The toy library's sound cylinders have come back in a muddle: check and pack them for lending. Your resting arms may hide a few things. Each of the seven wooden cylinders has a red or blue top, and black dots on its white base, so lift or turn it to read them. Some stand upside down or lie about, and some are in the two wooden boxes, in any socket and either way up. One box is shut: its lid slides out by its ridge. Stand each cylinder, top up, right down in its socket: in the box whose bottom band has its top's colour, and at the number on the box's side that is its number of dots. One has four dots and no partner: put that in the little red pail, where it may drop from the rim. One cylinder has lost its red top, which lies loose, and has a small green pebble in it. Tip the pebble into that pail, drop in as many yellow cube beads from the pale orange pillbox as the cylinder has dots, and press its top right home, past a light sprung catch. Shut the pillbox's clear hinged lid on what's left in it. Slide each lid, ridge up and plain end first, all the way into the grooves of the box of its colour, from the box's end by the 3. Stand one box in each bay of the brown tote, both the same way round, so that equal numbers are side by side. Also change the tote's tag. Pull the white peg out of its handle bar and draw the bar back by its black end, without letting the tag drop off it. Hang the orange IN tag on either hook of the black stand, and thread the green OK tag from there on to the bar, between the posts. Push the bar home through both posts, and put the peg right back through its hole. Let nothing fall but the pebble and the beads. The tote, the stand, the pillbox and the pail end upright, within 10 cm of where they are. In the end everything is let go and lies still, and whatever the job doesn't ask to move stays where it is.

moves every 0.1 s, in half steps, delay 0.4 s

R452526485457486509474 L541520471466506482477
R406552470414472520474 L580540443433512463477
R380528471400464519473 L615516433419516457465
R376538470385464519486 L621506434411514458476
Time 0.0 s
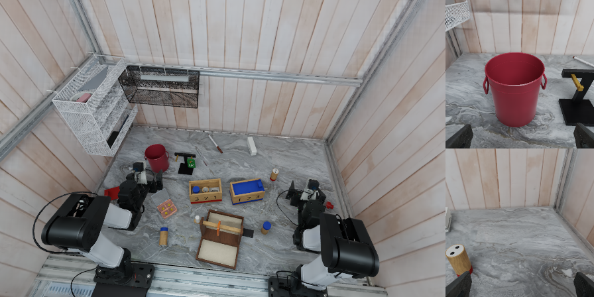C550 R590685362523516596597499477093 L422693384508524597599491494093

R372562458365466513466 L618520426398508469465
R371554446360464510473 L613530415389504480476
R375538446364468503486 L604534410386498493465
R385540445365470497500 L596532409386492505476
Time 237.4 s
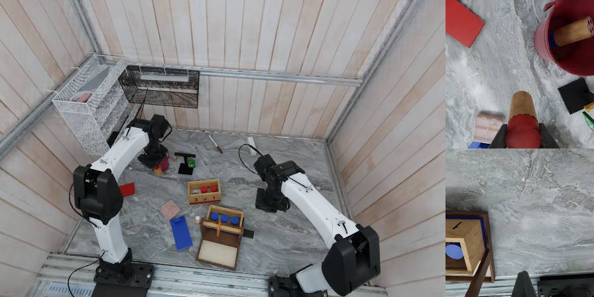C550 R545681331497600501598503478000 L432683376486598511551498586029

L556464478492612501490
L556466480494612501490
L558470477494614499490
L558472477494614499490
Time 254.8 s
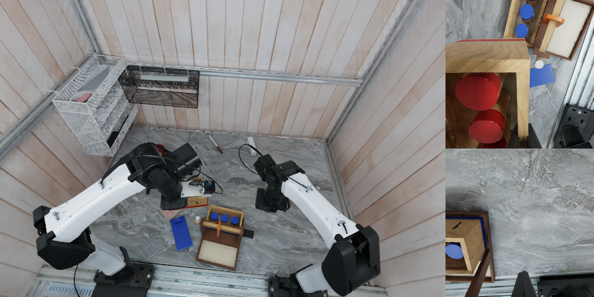C550 R545681331497600501598503478000 L465651324515597516514514402007

L529516454506508501494
L534528460503508506494
L541542469502506514494
L546548479504504518494
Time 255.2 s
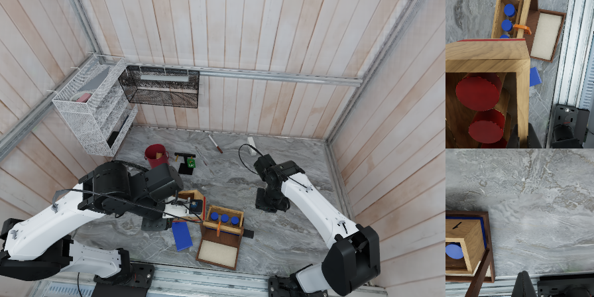C550 R545681331497600501598503478000 L465646310525595518505517402007

L547550485506504519494
L553552486506504517494
L555552490508502513494
L559554491508502513494
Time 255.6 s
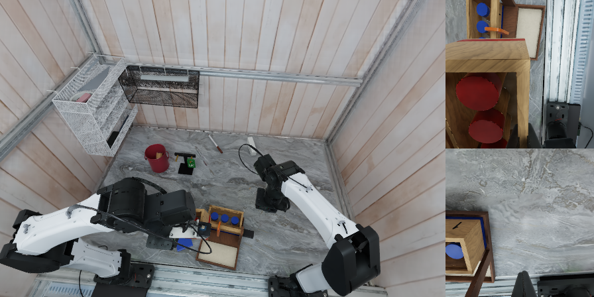C550 R545681331497600501598503478000 L469654302513598514495515401007

L544534499509500505494
L544536499508500501494
L544540497510500497494
L549552492508502499494
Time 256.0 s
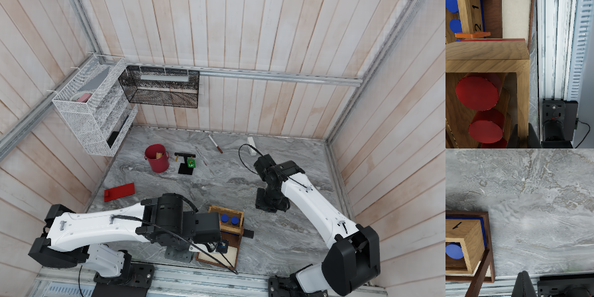C550 R545681331497600501598503478000 L475664298498599513489513401007

L555566492508502499494
L558564495507502495494
L552554498509500491494
L542534501509500489494
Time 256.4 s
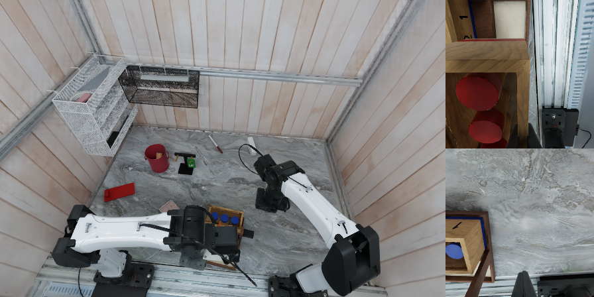C550 R545681331497600501598503478000 L481672296494599514486513402007

L535526504509500491494
L527524505507500493494
L521524508508500497494
L517522506508500499494
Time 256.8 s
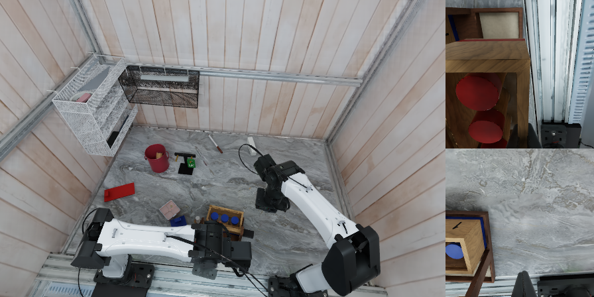C550 R545681331497600501598503478000 L488683293492599515485513402007

L515516506508500497494
L515512506508500497494
L511510507508500497494
L511512509508500497494
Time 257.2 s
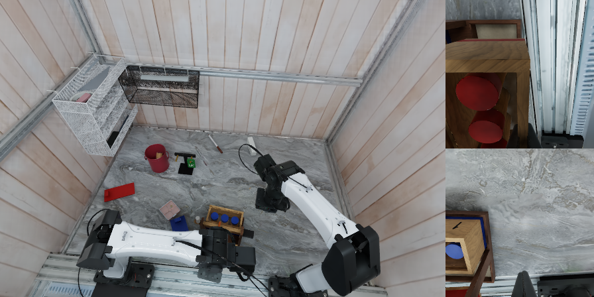C550 R545681331497600501598503478000 L490688293492599515484514402007

L511512509508500499494
L509506509508500499494
L509500509508500497494
L507494509507500495494
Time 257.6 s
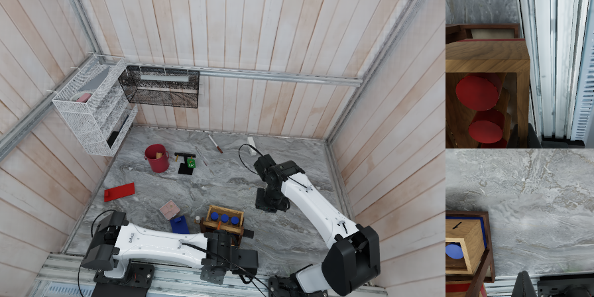C550 R545681331497600501598503478000 L491691292492598515484514402007

L505490509507498495494
L505490509507498495494
L503490510508500497494
L503492510506500497494
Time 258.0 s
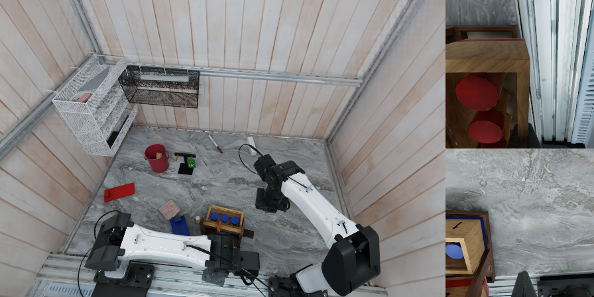C550 R545681331497600501598503478000 L492693292491598516484514402007

L503492508
L502492504
L502492502
L502492502
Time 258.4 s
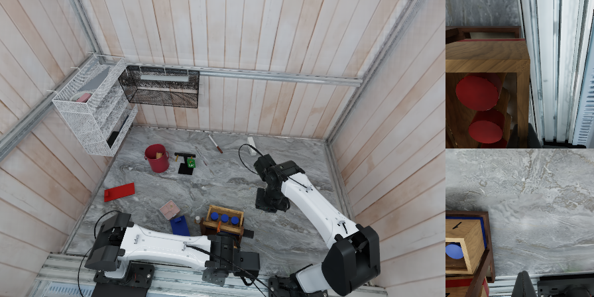C550 R545681331497600501598503478000 L492693293491598518484516403007

L502494500
L502494500
L502494500
L502494500
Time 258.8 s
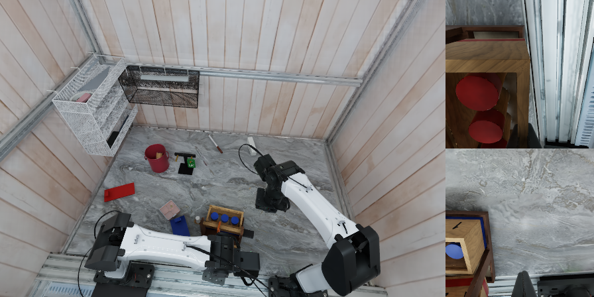C550 R545681331497600501598503478000 L492693293491598519484517403007

L502494500
L502494500
L502494500
L500496500
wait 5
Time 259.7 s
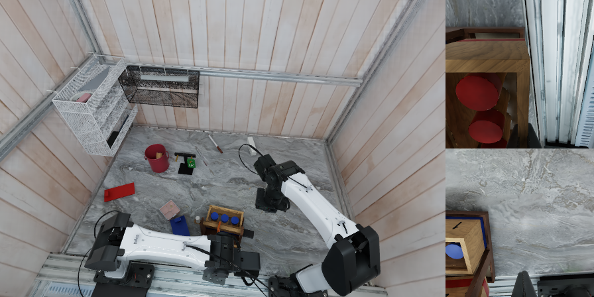C550 R545681331497600501598503478000 L493692293492598519484517403007

hold
L498510516
L496520533
L495520531
L494518521
L497522506
L500528502
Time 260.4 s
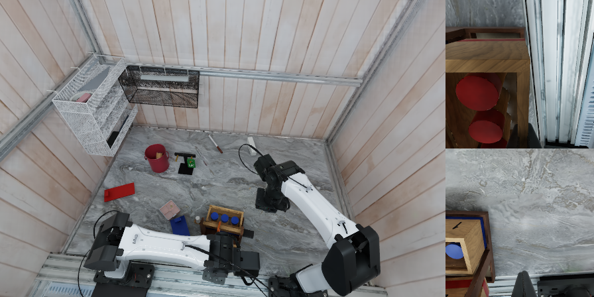C550 R545681331497600501598503478000 L493692295492598519484517403007

L498536500
L500538500
L500532500
L502524502
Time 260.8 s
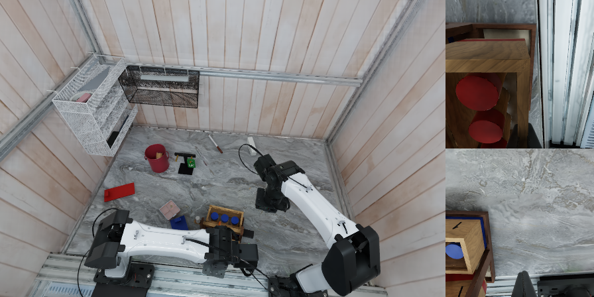C550 R545681331497600501598503478000 L492694297492598518485517403007

L500520500
L500518500
L497518494
L497518488
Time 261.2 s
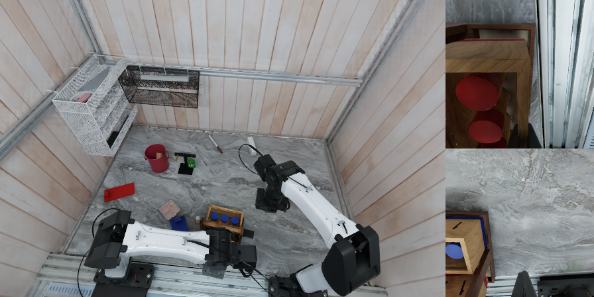C550 R545681331497600501598503478000 L492696297493598518485517403007

L496516482
L498514480
L508514483
L517514486
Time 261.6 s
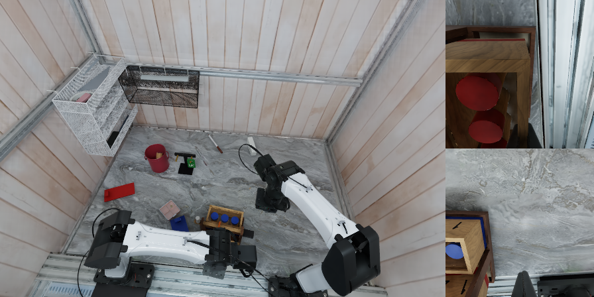C550 R545681331497600501598503478000 L492697297493598518485517403007

L517514488
L515516490
L506520499488498501494
L501526506480498498494
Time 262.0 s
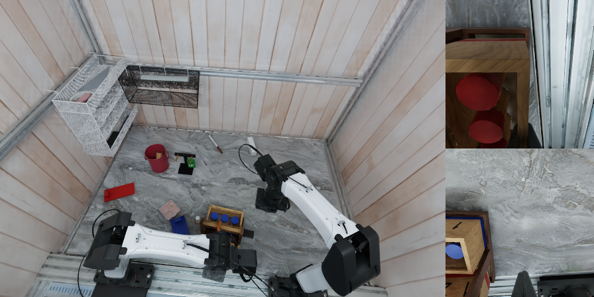C550 R545681331497600501598503478000 L493697295493598519484518403007

L501528508475498497494
L497530510477500497494
L499532510481500496494
L499532510484502498494
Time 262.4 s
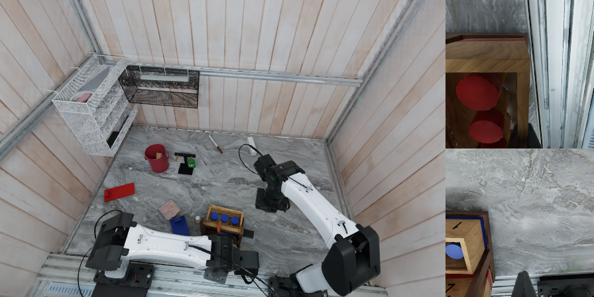C550 R545681331497600501598503478000 L494697295494598517484516403007

L497534512484502498494
L495534513486502500494
L493532511490500501494
L495532507494500503494
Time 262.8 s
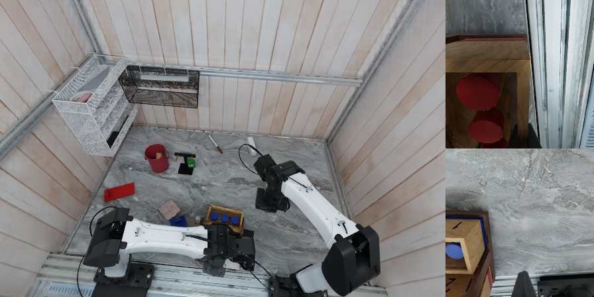C550 R545681331497600501598503478000 L493698296497600507485506401007

L494532505496502504494
L494534505496502504494
L494534505496502504494
L494534505496502504494
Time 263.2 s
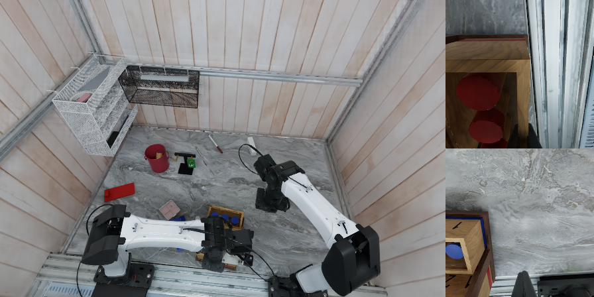C550 R545681331497600501598503478000 L493698297499600502486502401007

L496534504497502506494
L496534504497502506494
L496534504497502506494
L496508502498500504494
L498482500500500500494
L496480500519500510494
L496480502538502516494
L500484502534502512494
L500502502521500512494
L495514511509496511494
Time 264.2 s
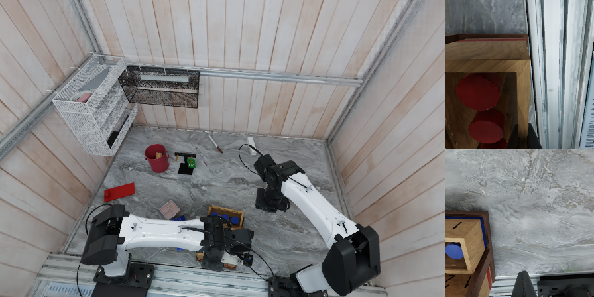C550 R545681331497600501598503478000 L492697298498600503486503401007

L496516515507494509494
L501512510505494506494
L503512508502496504494
L505510506
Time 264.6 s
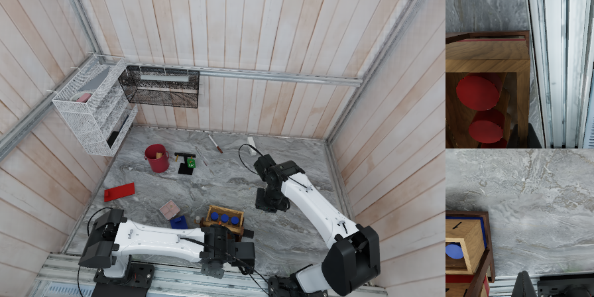C550 R545681331497600501598503478000 L492693297495599516482515403007

L502506504
hold
hold
hold
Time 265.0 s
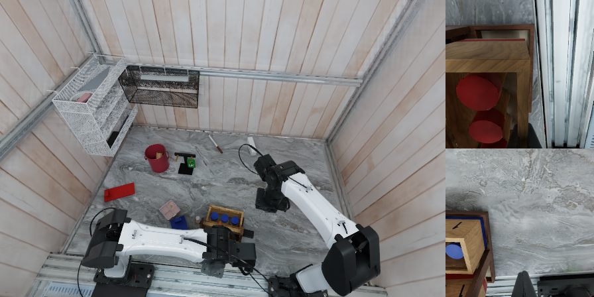C550 R545681331497600501598503478000 L492695298493598518483516403007

hold
L502508500
L500516498500500502494
L502524498
L500532496
L498528496
L494522497
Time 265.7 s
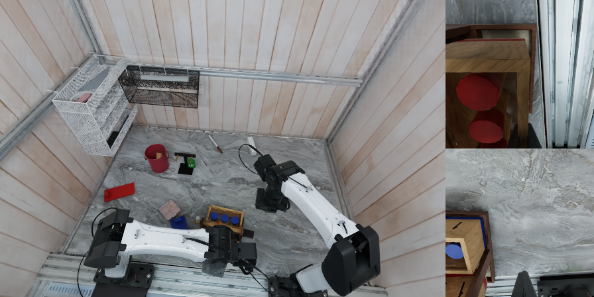C550 R545681331497600501598503478000 L492695298493598518484517403007

L492518497
L492516497
L491516491
L490516485
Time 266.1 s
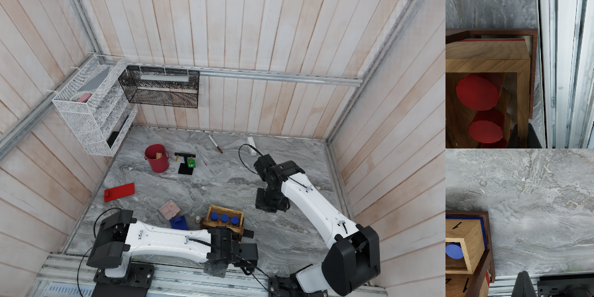C550 R545681331497600501598503478000 L493697298493598518484517403007

L492512481
L494510479
L502508482
L510508485
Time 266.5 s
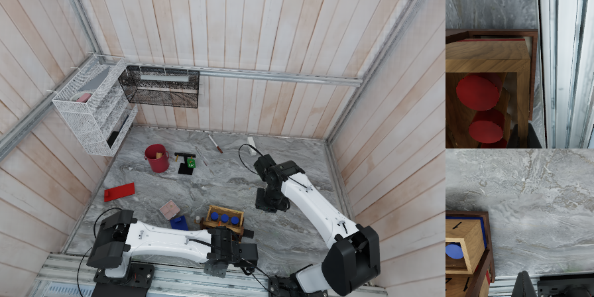C550 R545681331497600501598503478000 L493698298493598518485517403007

L511506491
L509500491
L504500496491500495494
L502502502481500492494
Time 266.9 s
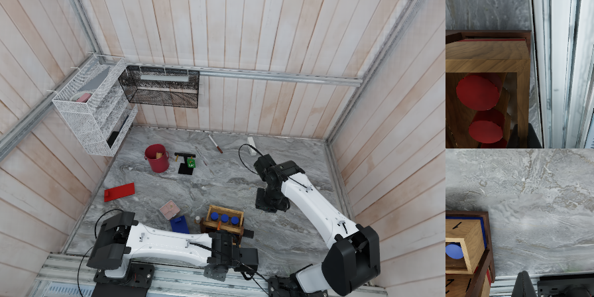C550 R545681331497600501598503478000 L493699296492598518484517403007

L502502500481500492494
L500506500481502490494
L500508500483502490494
L498510502481502490494
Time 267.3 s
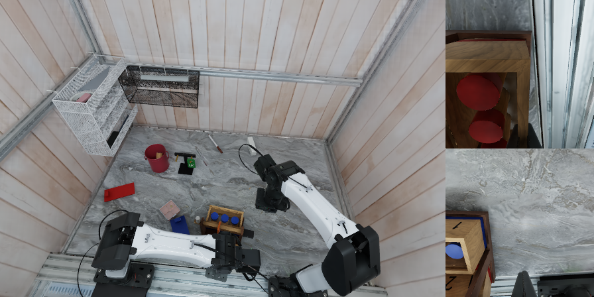C550 R545681331497600501598503478000 L494700296490598517485516402007

L498512504481502490494
L496512504483502492494
L495512507485502494494
L494510505487502495494
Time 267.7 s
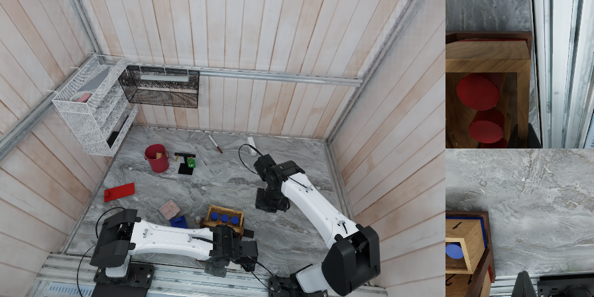C550 R545681331497600501598503478000 L493701297493599510485509401007

L496510502492502497494
L496508500
L496508498
L496508498
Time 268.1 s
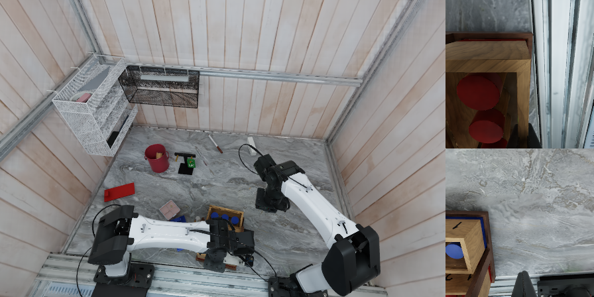C550 R545681331497600501598503478000 L493701298495600503486502401007

L496508498
L496508498
L498506498
L498506498
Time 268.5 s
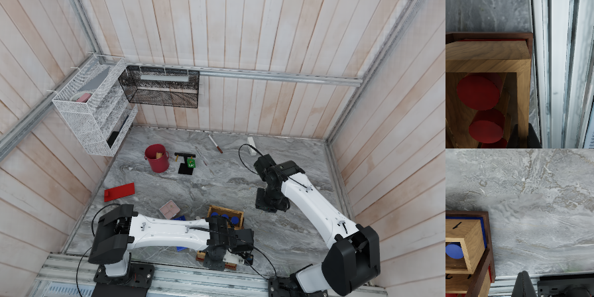C550 R545681331497600501598503478000 L493702299496600502486501401007

L498506498
L498506498
L500502498
L500498500502500502494
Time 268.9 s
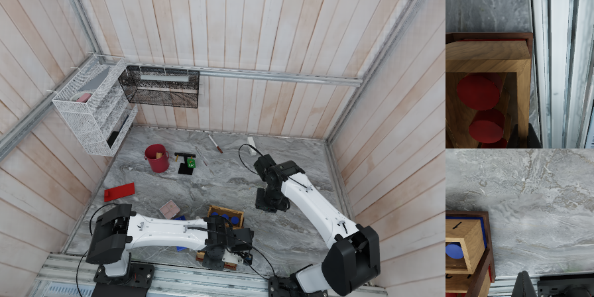C550 R545681331497600501598503478000 L493702299497600501486501401007

L500498500502500502514
L500498500500500502513
L500498500500500502511
L498498496
L497498494
L499498494
L499498494
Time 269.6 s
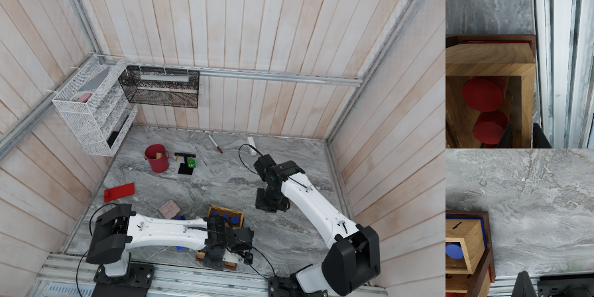C550 R545681331497600501598503478000 L493702299498600502486502401019

L499498494
L499498494
L502496496
L496474496498500502500
L487452495499500506500
L496436496500500502500
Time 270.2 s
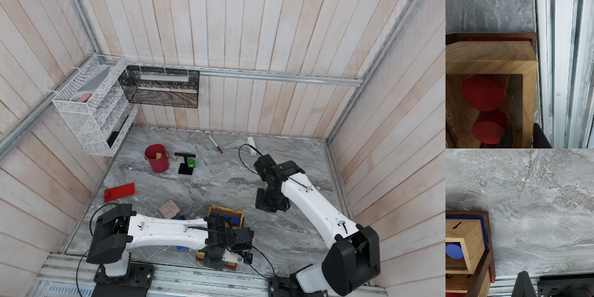C550 R545681331497600501598503478000 L493702299497600502486502401019

L500430498500500498500
L498452498
L492470497
L446474520501486492515
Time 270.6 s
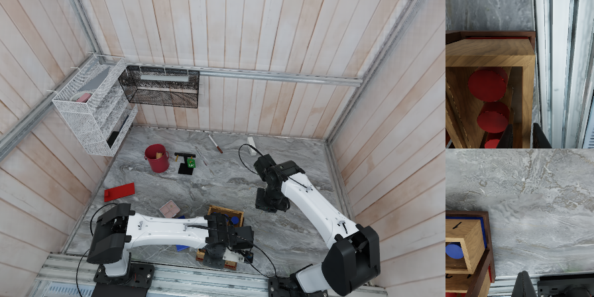C550 R545681331497600501598503478000 L493697299496600502486501401019

L408462545500472482515
L371460565501456476508
L366462576503446470500
L369482569505440469500
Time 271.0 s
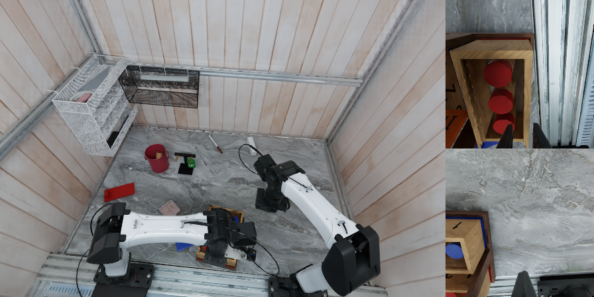C550 R545681331497600501598503478000 L493692300496600502486501401027

L371498565505436471500
L375506567509428471500
L379506570513422470500
L388508573515416472500
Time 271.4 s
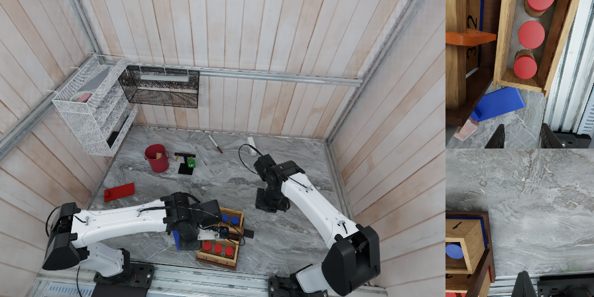C550 R545681331497600501598503478000 L469686311507600505514504401034

L394510575515414474500
L396514574518414478500
L394516575520414480500
L388516575520416484500
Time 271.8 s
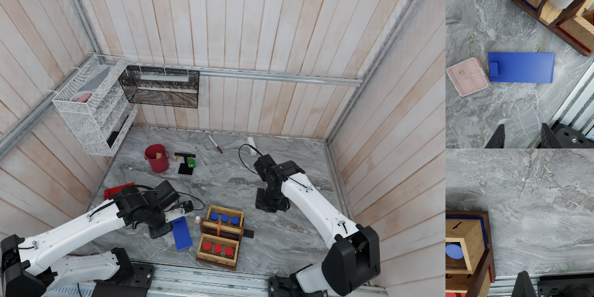C550 R545681331497600501598503478000 L445687322514598516556505417034

L381516582522416485500
L375520587521420490500
L371524591519426492500
L370532591515434492500
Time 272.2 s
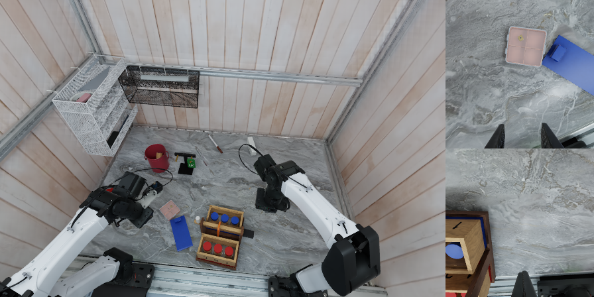C550 R545681331497600501598503478000 L424690331508596528590505457034

L368532594517440494500
L366528596520450496500
L363520604526456499500
L364528600522462499500
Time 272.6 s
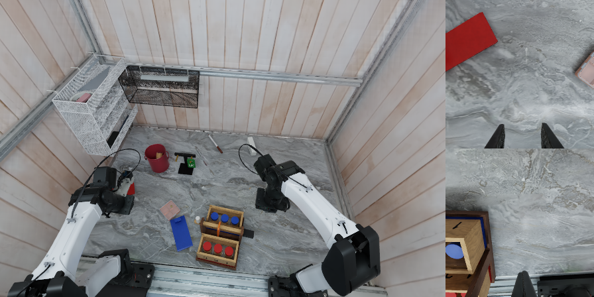C550 R545681331497600501598503478000 L402695340496595531600503502034

L371542589518466500500
L415526564516480500500
L455502545516490502500
L484480534519498504500
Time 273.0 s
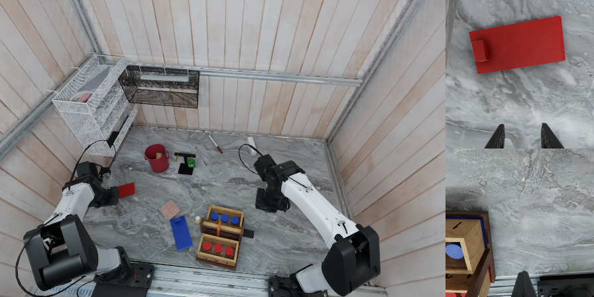C550 R545681331497600501598503478000 L382705349491596527595500530034

L491478529517498504500
L493482525514498502500
L494482521512498503500
L496484519510500503500
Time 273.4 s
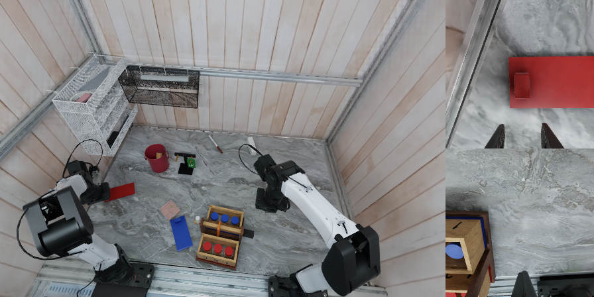C550 R545681331497600501598503478000 L373710354490596527592499538034

L497486512508500503500
L497488508506500501500
L498492504
hold
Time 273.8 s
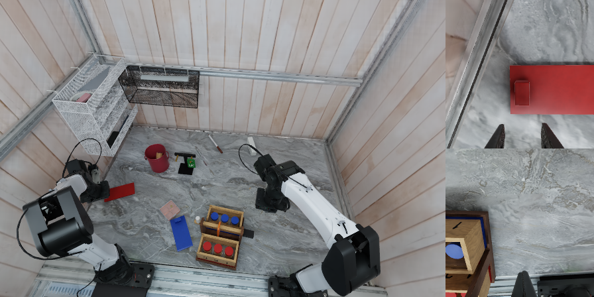C550 R545681331497600501598503478000 L372710356489595530592499539034

hold
hold
L497516506
L493528513
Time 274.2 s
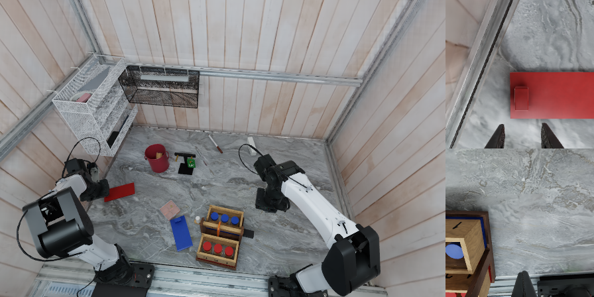C550 R545681331497600501598503478000 L372709358488594533592498539034

L492540517
L494548515
L495540509
L497534506
L498532504
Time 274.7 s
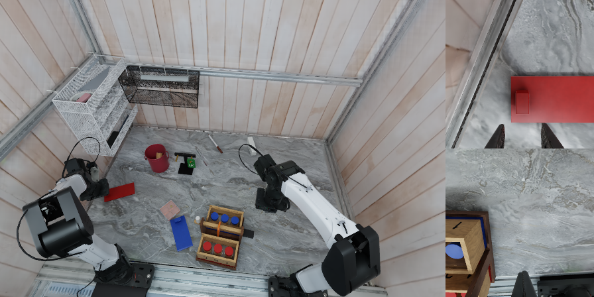C550 R545681331497600501598503478000 L371710360487593534592498539034

L500538502
L502540500
L502540500
L504540498494500499500
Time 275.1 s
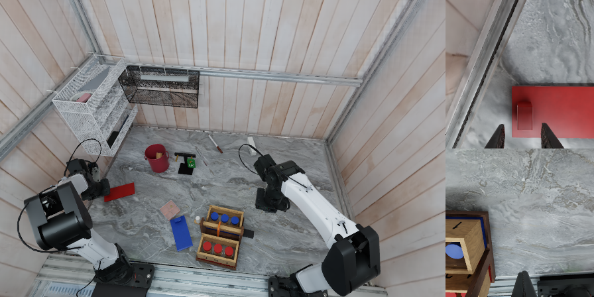C550 R545681331497600501598503478000 L369713362487593535592498539034

L506536495494500499500
L507532491494500497500
L509532487492500497500
L508532485492500497500
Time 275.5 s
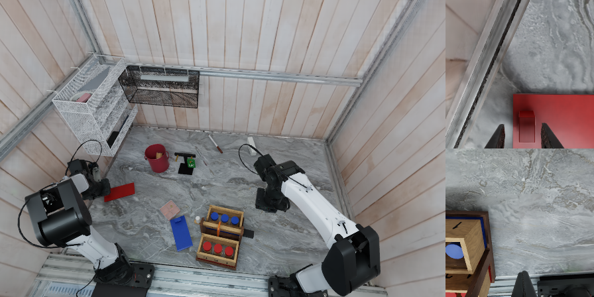C550 R545681331497600501598503478000 L368715363487593535592498540034

L508534485492500497500
L510534483489500495500
L510530483489500495500
L507518487494500497500
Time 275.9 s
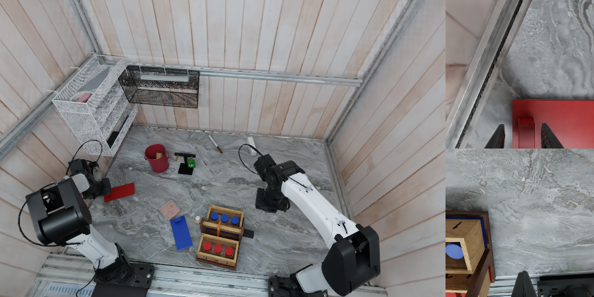C550 R545681331497600501598503478000 L368715364486592537592498539034

L505508491
L501504494
L500502496
hold
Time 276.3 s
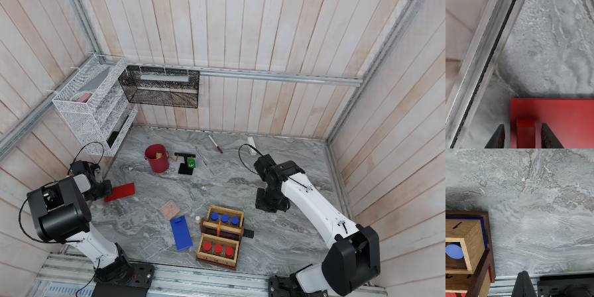C550 R545681331497600501598503478000 L369718363488593534592498539034

hold
R455518513500504502500 L500500498498500500474
R408534527502506502500 L500500498498500500474
R377548530502502502500 L500500498498500500487
R367552531502500502500 L500500498500500500493
